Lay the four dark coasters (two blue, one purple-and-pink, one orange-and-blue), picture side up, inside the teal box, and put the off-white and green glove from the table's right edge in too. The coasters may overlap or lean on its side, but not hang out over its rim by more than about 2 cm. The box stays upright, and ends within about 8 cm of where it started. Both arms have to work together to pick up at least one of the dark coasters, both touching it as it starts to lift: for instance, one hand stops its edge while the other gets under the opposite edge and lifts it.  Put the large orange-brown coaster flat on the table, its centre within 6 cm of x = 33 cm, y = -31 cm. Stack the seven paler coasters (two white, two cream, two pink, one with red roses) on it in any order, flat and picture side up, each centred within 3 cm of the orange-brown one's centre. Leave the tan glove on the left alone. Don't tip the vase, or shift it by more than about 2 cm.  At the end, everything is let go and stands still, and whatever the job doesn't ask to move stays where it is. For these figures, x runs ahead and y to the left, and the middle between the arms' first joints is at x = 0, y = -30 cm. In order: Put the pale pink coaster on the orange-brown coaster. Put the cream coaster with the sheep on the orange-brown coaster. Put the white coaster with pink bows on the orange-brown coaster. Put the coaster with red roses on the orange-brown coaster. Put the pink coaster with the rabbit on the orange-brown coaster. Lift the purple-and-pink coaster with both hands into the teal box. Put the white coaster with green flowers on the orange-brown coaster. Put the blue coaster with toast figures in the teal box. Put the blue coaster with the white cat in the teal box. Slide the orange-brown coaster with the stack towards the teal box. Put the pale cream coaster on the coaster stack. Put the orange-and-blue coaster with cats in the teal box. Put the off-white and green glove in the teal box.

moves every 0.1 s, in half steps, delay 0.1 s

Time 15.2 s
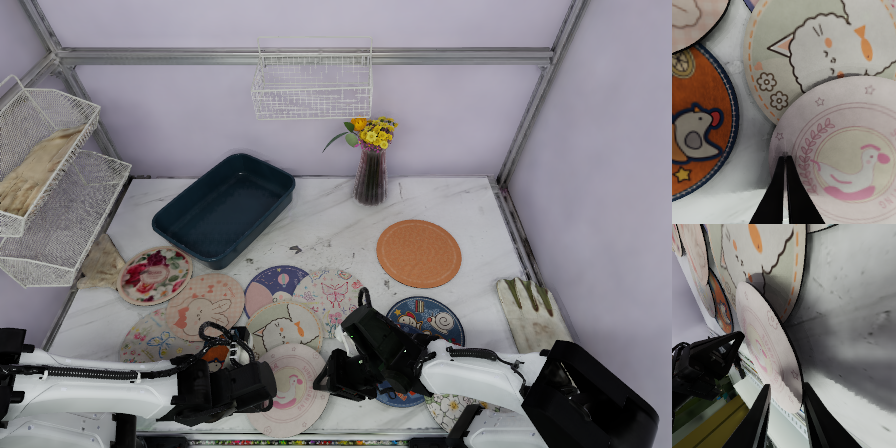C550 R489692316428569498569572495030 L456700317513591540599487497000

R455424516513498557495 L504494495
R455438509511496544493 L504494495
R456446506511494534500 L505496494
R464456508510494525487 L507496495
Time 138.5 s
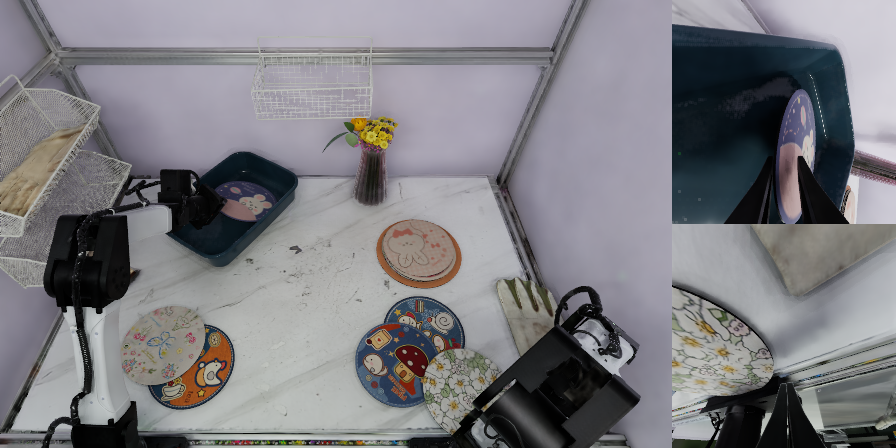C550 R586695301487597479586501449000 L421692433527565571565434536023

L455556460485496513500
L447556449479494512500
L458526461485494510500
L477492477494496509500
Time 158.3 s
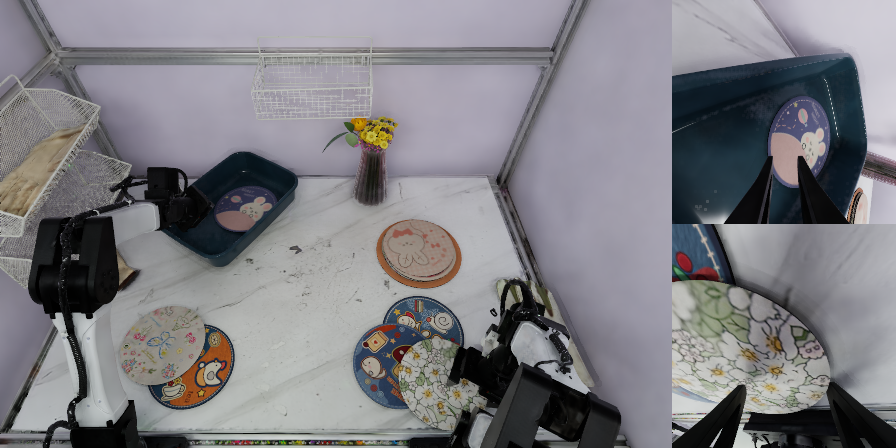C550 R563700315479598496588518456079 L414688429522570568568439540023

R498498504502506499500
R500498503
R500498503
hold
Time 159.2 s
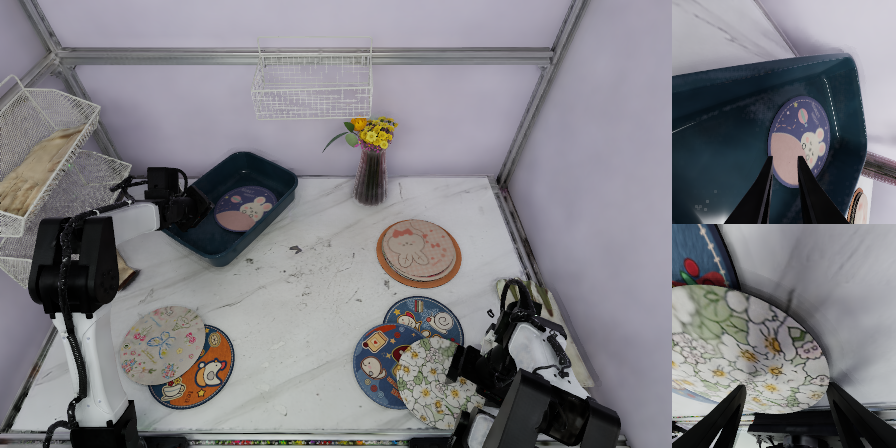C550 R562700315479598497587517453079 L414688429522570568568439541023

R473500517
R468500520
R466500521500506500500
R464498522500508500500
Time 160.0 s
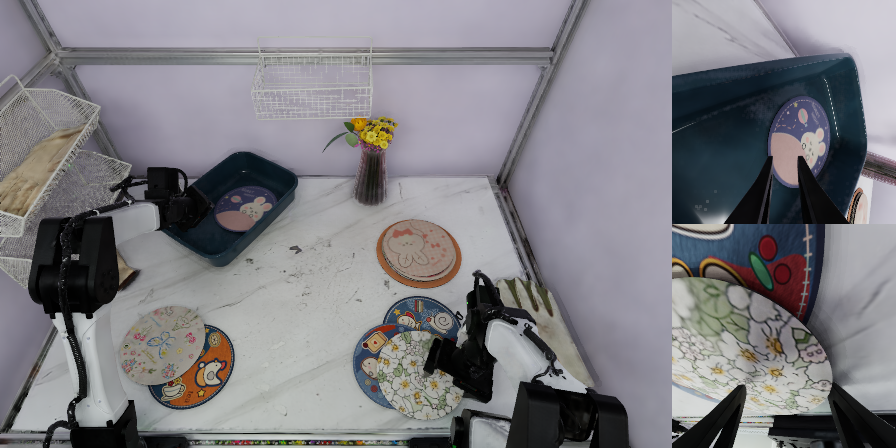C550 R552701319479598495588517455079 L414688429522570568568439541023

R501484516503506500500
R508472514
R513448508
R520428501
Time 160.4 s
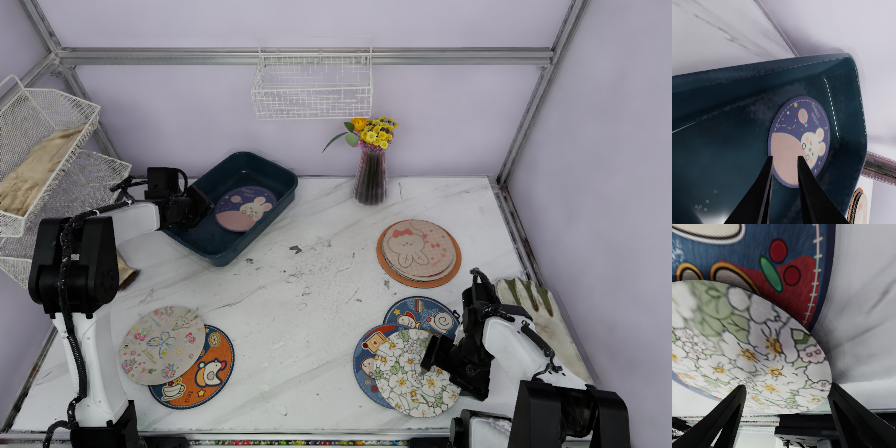C550 R551698320478598497587518453079 L414688429522570568568439541023

R518442495
R511466488
R503490483492496499500
R504494488494496499500
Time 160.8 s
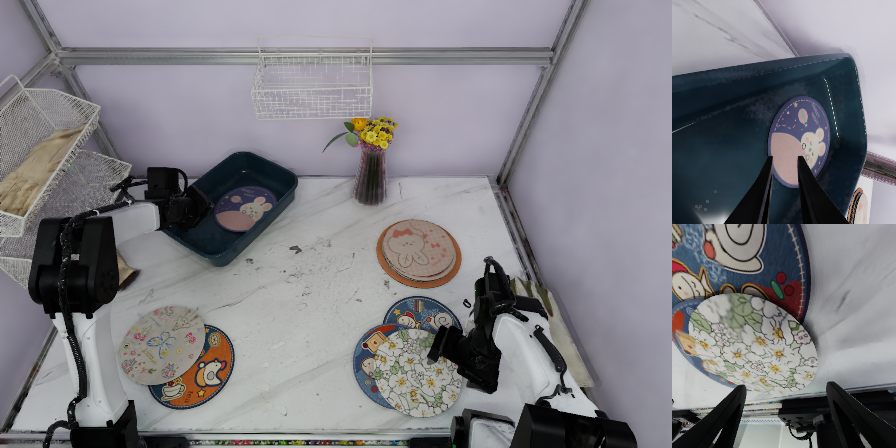C550 R553691320478598499586519453079 L414688429522570568568439541023

R505496494
R508496497
R506496501
R507496503
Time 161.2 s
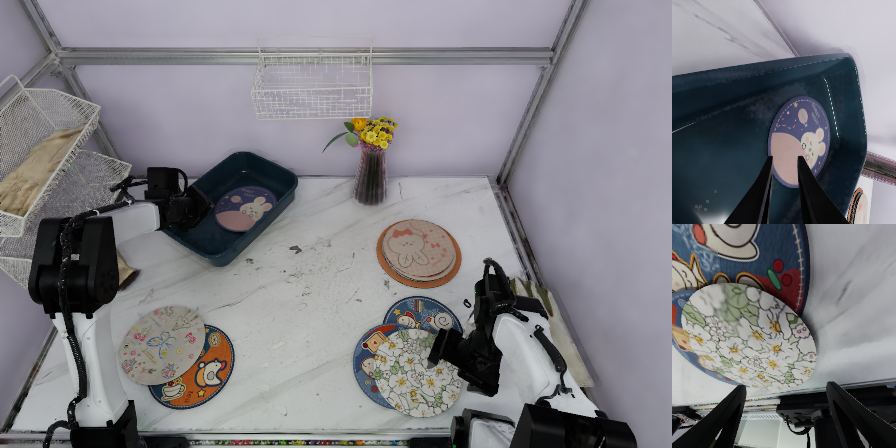C550 R553691319478597497587518453079 L414688429522570568568439541023

R505496504
R504498502
hold
hold
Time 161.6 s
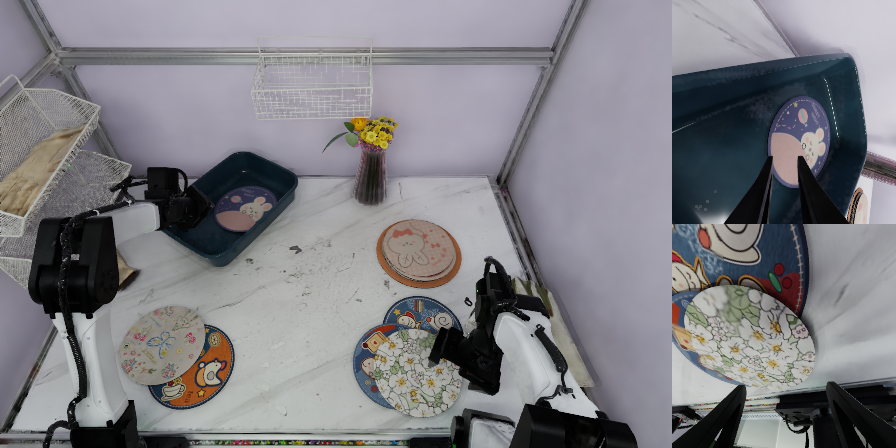C550 R553691320478598498587518454079 L414688429522570568568439541023

hold
hold
hold
R509504506500502507500 L521486481497504502500
R521508512501504516500 L540472463495510503500
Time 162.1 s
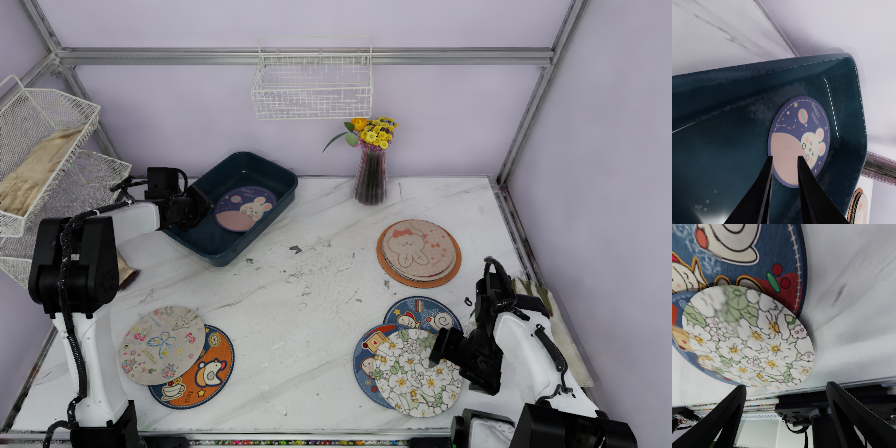C550 R554691320479598497587517454079 L414688429522570568568439541023

R519508513504504517500 L539470461493510505500
R509514516509500520460 L549454451496514505500
R501520519513498522460 L552440449497516507500
R501530519512500528460 L559442437495516506500
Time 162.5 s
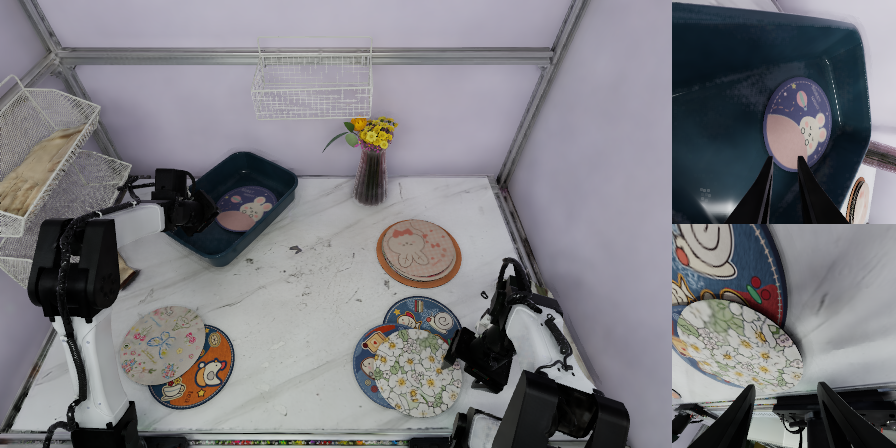C550 R558693321471596497583523449040 L421687422525574563571442539023

R499528513509498523460 L543452450496514505500
R491518509509496516469 L546462446495514506500
R487508506510494510493 L545472439493514507500
R486504505507496507500 L556472430491516509500
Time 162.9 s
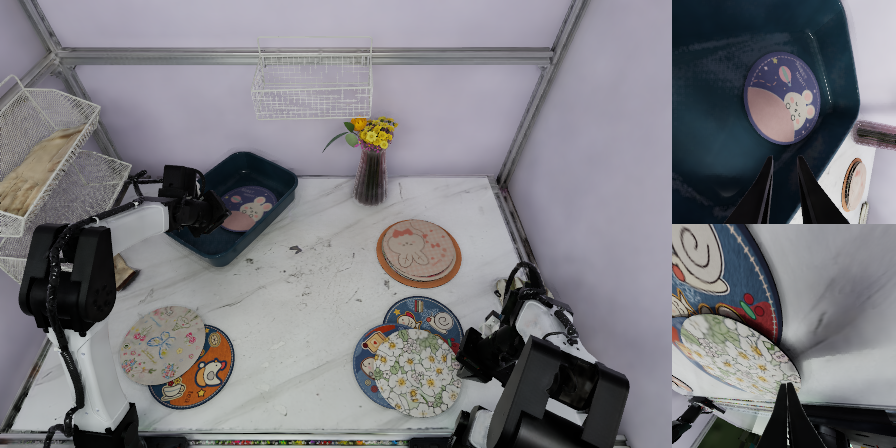C550 R560696322465594499581530449000 L430683415528576558575445536023

R486504500505498507500 L546468444495514506500
R487504499505500507500 L546466446496514505505
R489504498503500505500 L545470442495512506505
R493502500 L553474429491514509500
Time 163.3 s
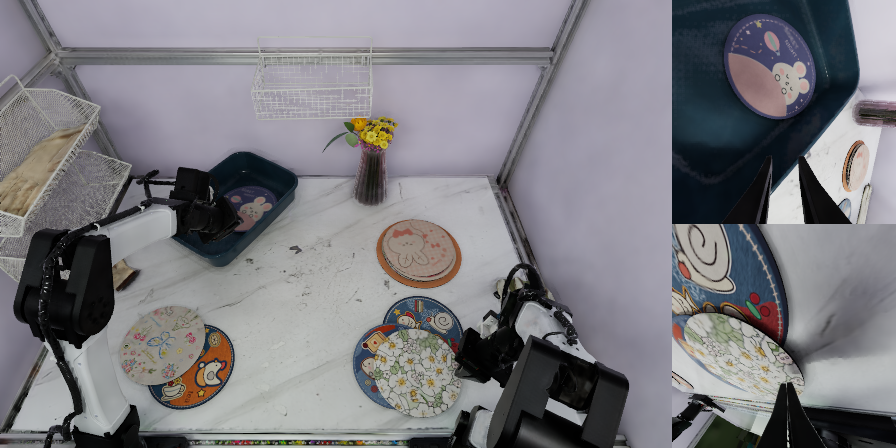C550 R558697322462593500580533450000 L438681407531579553579448532027

L543474443495512506500
L543474443495512506500
L541478440495512506500
L550480431493512507500
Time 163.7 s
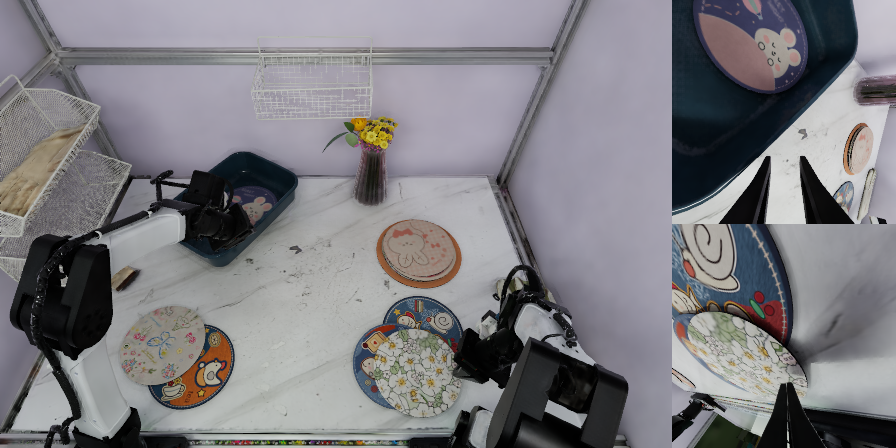C550 R558696323462592502580534451000 L447680399533582547583451528027

L540480443495510506500
L542480444493510505500
L539482441492510506500
L548482432490510507500
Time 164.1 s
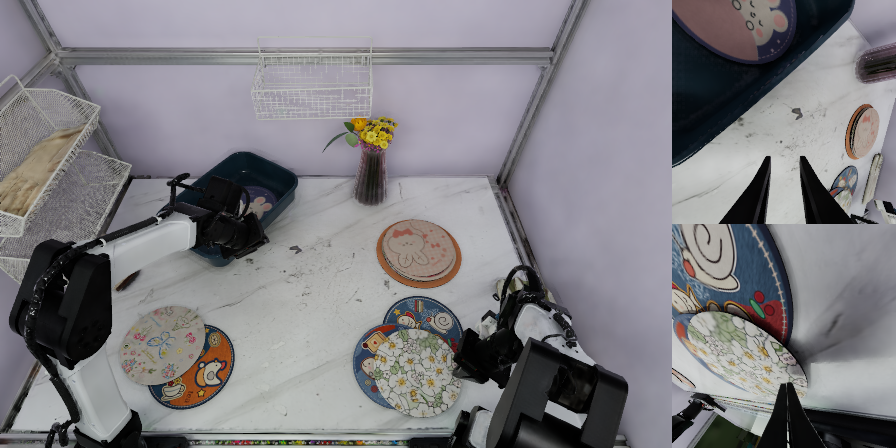C550 R558696323462592502580534451000 L456680391534585541586454523027

L539480444493508505500
L539478444495508503500
L539478444495508503500
L547480435493510505500
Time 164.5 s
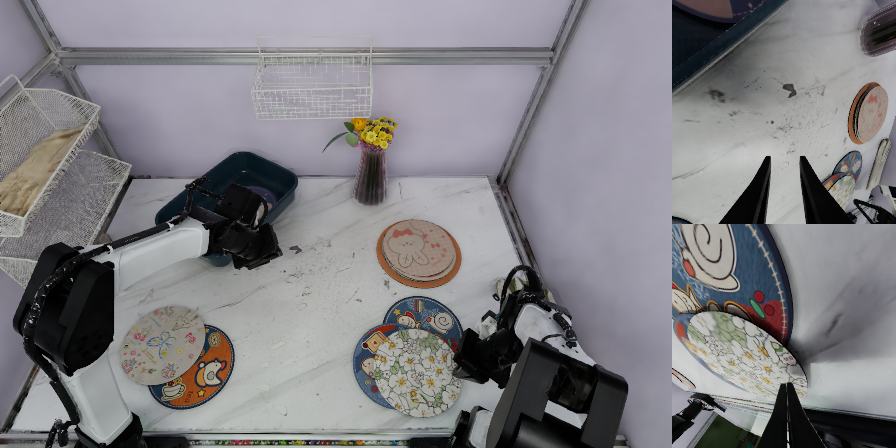C550 R558696323462592502580534451000 L464680382535587535589457519027

L540482445493510505500
L538482447493510505500
L541480447495508506500
L550480443495510506500
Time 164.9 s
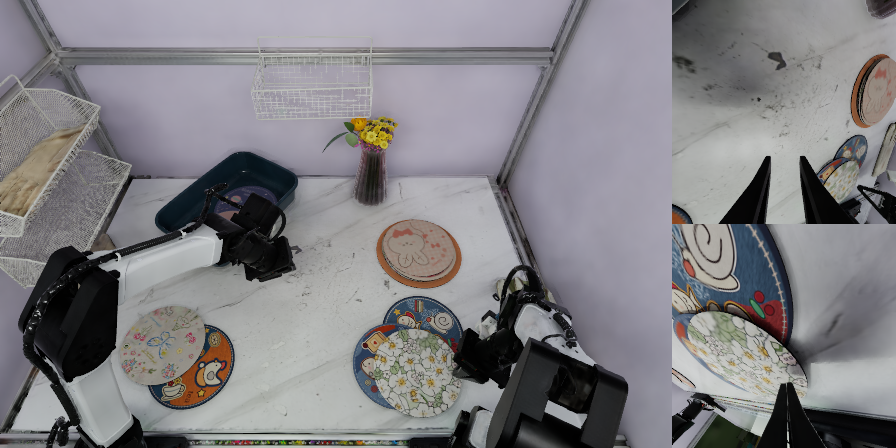C550 R558696323462592502580534451000 L472681373534590528591461514027

L544478455497508502500
L541484457495508503500
L540492453493508505500
L552496445492510506500
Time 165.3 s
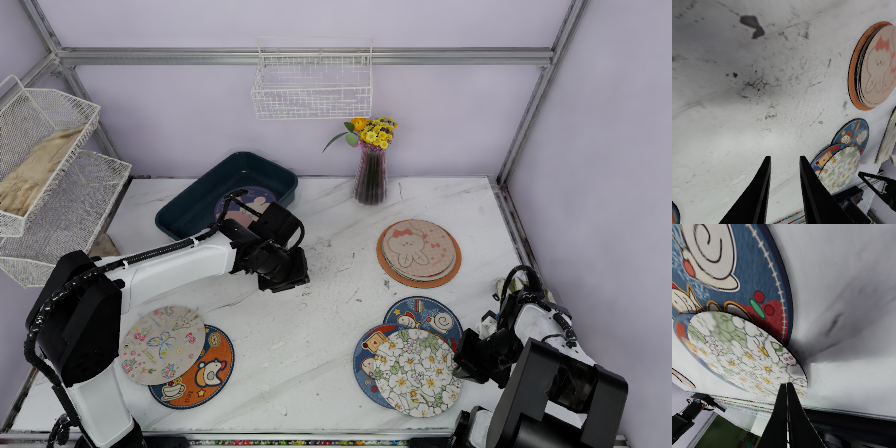C550 R558696323462592502580534451000 L480680365535591523592462508027

L543500453492508506500
L540506453490508507500
L542508451491508509500
L552508445490510507500
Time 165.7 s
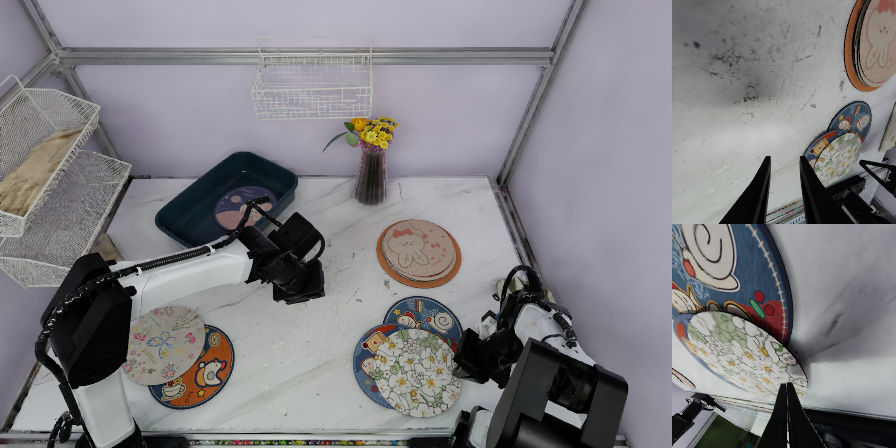C550 R558696323462592502580534451000 L489682357535592517593464503027

L540504453492510506500
L538506454490508507500
L542510451490510507500
L553514443489512508500
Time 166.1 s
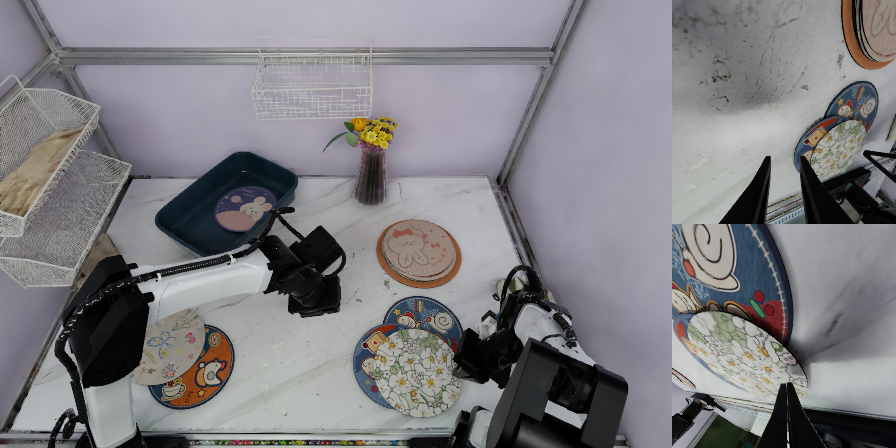C550 R558696323462592502580534451000 L497684350534593512594466497027

L541512447490510507500
L539514448490510507500
L539516448487510506500
L550522443487512506500
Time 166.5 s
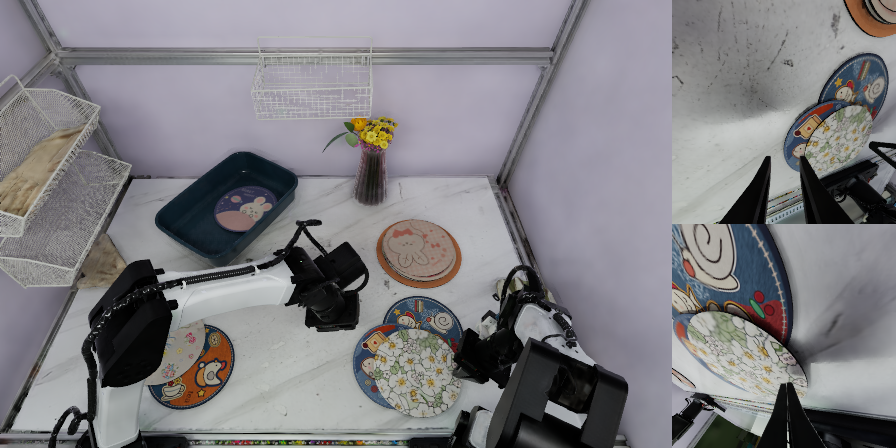C550 R558696323462593502580534451000 L505687342532595507595469491027

L538518449489510505500
L533522450487510506500
L531524457487508506500
L533524460489508505500
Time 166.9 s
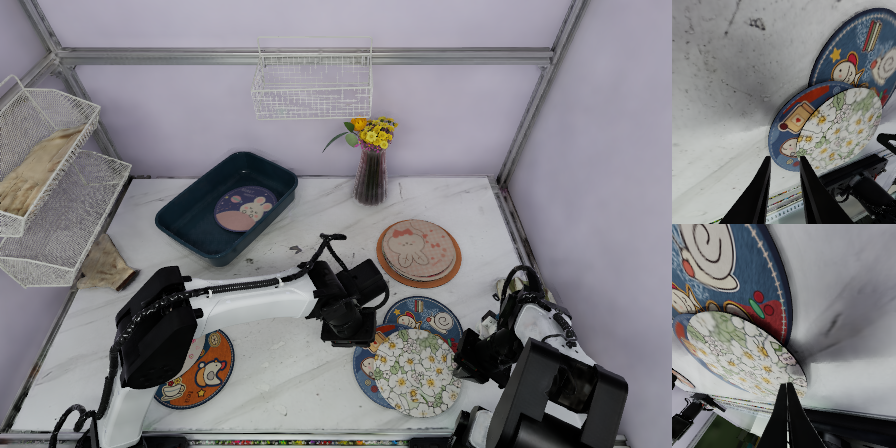C550 R558697323462593502580534451000 L512692335530595501595470486027

L527526459490508507500
L521520461490508507500
R499506498 L508512473493504505500
R498512497 L495510482495502503500
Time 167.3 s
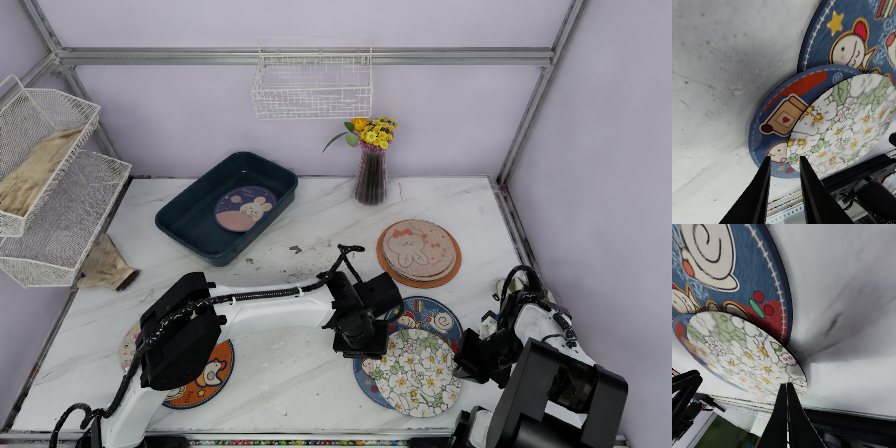C550 R558697322462593501580534451000 L517697330528596496594472483027

R499510498 L488506486
R501512502 L488510489
R503512508 L490510490
R502516506 L493510490
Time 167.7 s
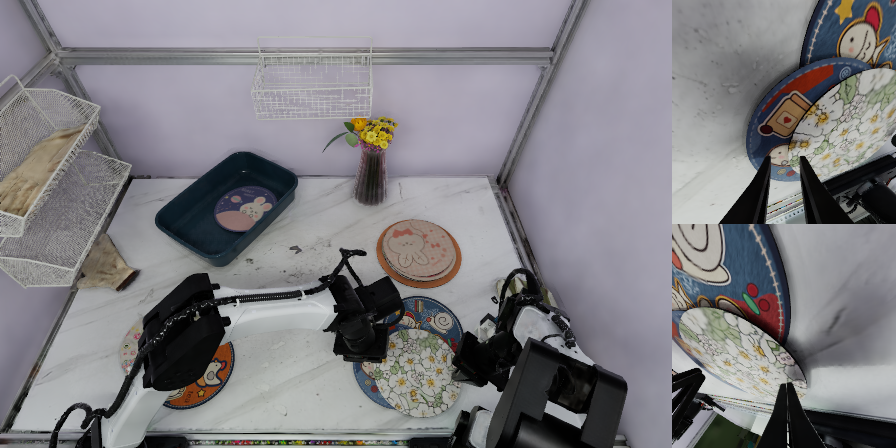C550 R557698321462592501580534450000 L516698330527596496595472483027

R502518506 L493512490
R503520505 L493514490
R505520507 L493516490
R503514508 L491514491
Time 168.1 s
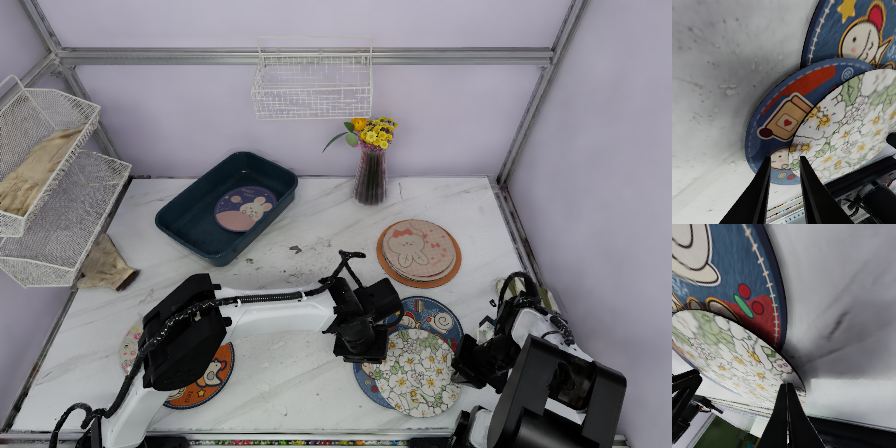C550 R557700321462592501580533450000 L517699330528596497594471483027

R503510508 L490512490
R503506508 L490510490495500503500
R503506508 L490510490495500503500
R503506508 L490510490495500503500
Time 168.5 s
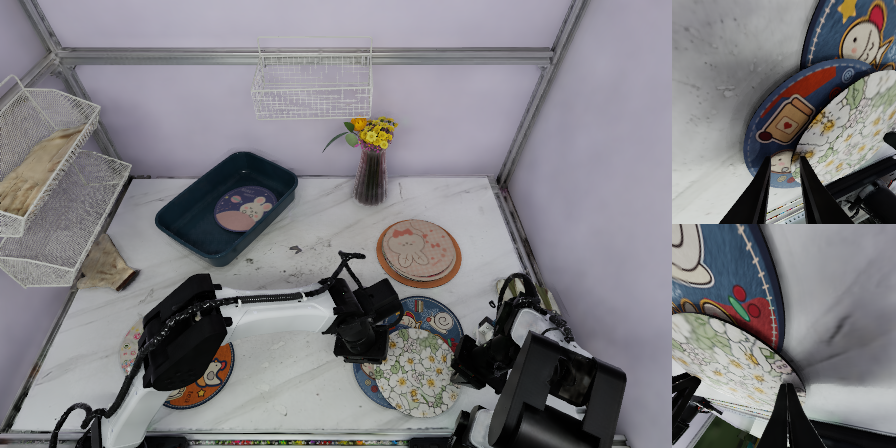C550 R557701321462592501580533450000 L517700330529596497594471483027

R503506508 L490510490495500503500
R503506508 L490508490495500503500
R503506508 L490508490495500503500
R503506505 L490508490495500503500
R503506505 L490508490496500505500
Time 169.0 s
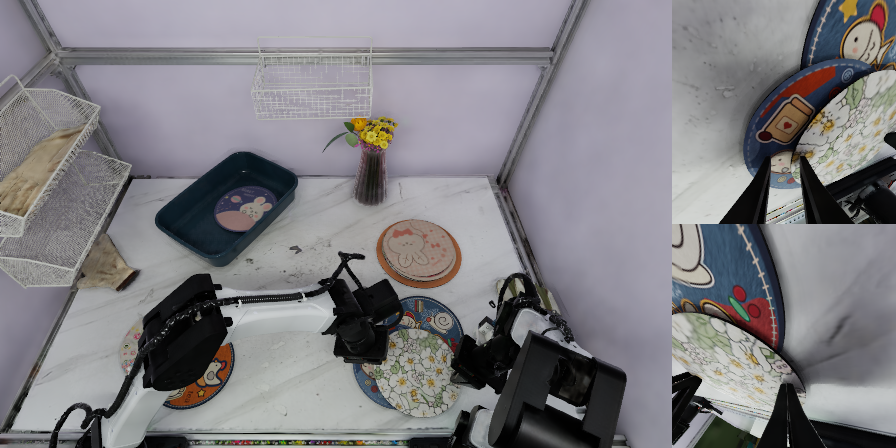C550 R557701321462592501580534450000 L517700330529596497594471483027

R503506505 L491506491496500505500
R502506506 L491506491495500503500
R502506506 L493506493
R502506506 L493506493
R503506505 L493506493
R503506505 L493506493
R503506505 L493506493
R503506505 L494506495
R503506505 L494506495
R503506505 L494506495
R502506503 L494506495
R503506505 L494506495
R507508500499500496500 L497498495
R513508494498500494500 L500492497496500505500
R513508494498500494500 L507492495496500505500
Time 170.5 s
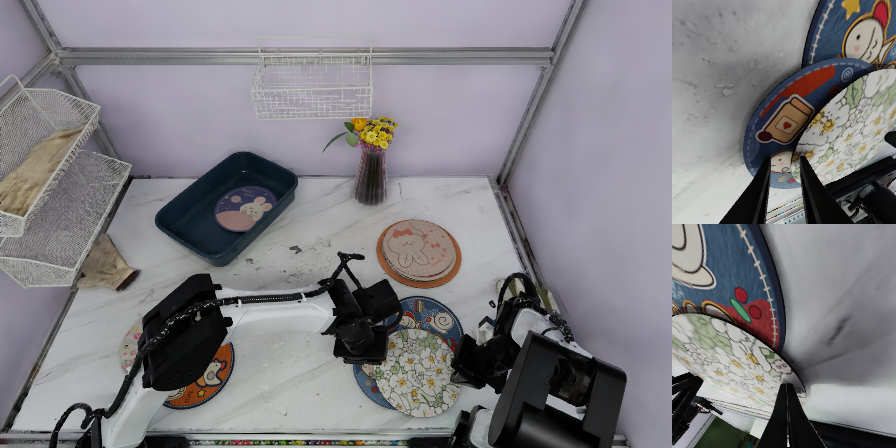C550 R557701322462592501580534451000 L517700329529596495594471483027

R510506493497498495500 L517494496
R509506491497498495500 L524494500
R509506491497498495500 L532494500
R509506491497498495500 L538494498
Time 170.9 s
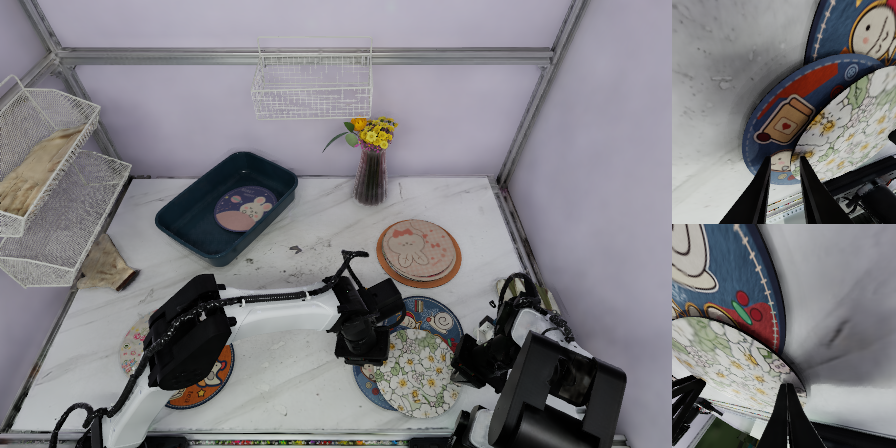C550 R558701322462592502580534450000 L517700328525596492595474485027

R509506491497498495500 L543494499507502495500
R507506493497498495500 L551490503508502490500
R507506493497498495500 L559486508509502484500
R506506491497498495500 L558478510506502474500
